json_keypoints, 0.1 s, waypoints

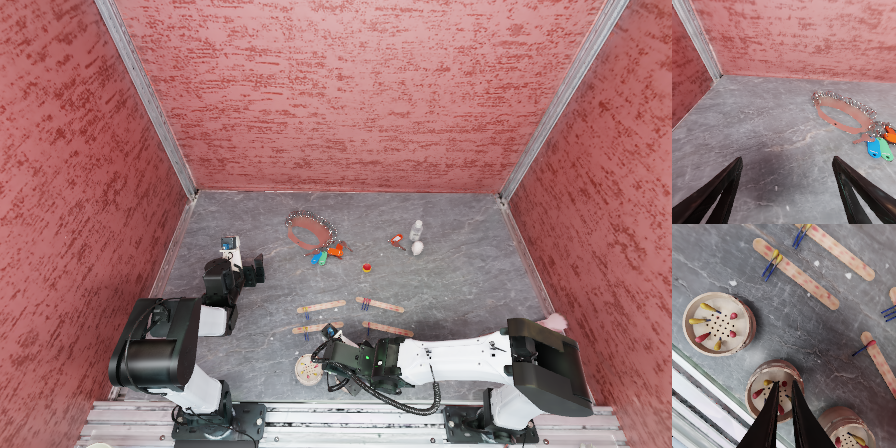R 117 15 50, 33 24 -91, 71 -70 7, 13. L 388 308 99, 93 -2 -37, 0 -100 7, 92. Camera -124 56 882, 63 -1 -77, 1 -100 1
{"right": {"points": [77.9, -14.2, 159.2, 105.8, 26.2, 48.4, 129.0, 3.1, 50.7]}, "left": {"points": [276.8, 311.0, 143.1, 388.4, 252.2, 102.7, 388.0, 364.1, 94.7]}}

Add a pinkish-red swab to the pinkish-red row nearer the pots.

{"right": {"points": [77.8, -11.3, 152.0, 104.9, 26.7, 40.1, 128.8, 2.9, 43.0]}, "left": {"points": [276.8, 311.0, 143.2, 388.5, 252.2, 102.9, 388.1, 364.1, 94.9]}}
